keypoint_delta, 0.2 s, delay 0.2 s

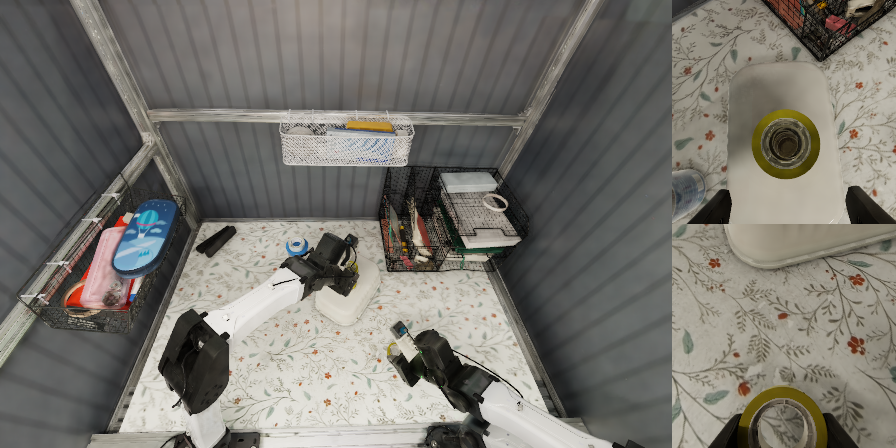R 185 816 257, -42 74 52, 77 0 63, 46. L 33 701 440, 38 77 51, 80 1 -60, 71. Camera 871, 1 74 67, 100 -2 0

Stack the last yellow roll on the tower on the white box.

R478457537540504527469505468 L481485474504497500495497504
